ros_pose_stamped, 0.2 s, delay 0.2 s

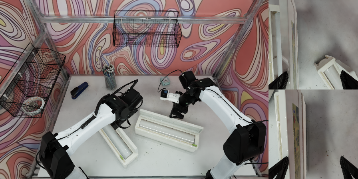R 334 -149 176, 13 34 -93, 95 -33 1, 94. L 287 118 187, 43 7 -90, 61 -76 23, 93. Camera -114 56 880, 64 0 -77, 0 -100 0
right_pose: {position: {x: 0.3340, y: -0.1491, z: 0.1758}, orientation: {x: -0.799, y: -0.571, z: -0.155, w: 0.104}}
right_gripper: {position: 0.0938}
left_pose: {position: {x: 0.2867, y: 0.1177, z: 0.1872}, orientation: {x: 0.912, y: 0.346, z: 0.219, w: 0.043}}
left_gripper: {position: 0.0932}

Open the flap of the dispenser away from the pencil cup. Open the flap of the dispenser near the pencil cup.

right_pose: {position: {x: 0.3318, y: -0.1498, z: 0.1794}, orientation: {x: -0.799, y: -0.571, z: -0.155, w: 0.106}}
left_pose: {position: {x: 0.2844, y: 0.1193, z: 0.1899}, orientation: {x: 0.915, y: 0.342, z: 0.211, w: 0.038}}
left_gripper: {position: 0.0938}
